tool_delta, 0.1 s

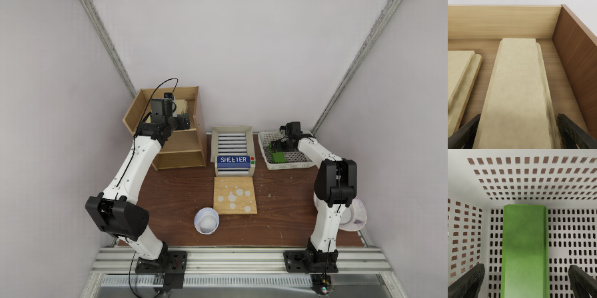R 329 699 586, -2 85 52, 100 0 4, 90. L -221 446 554, -4 49 87, 100 1 4, 87. Camera 795, -1 77 64, 100 1 0

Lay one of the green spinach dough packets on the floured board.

R483500542501499500501 L504498450500505499501
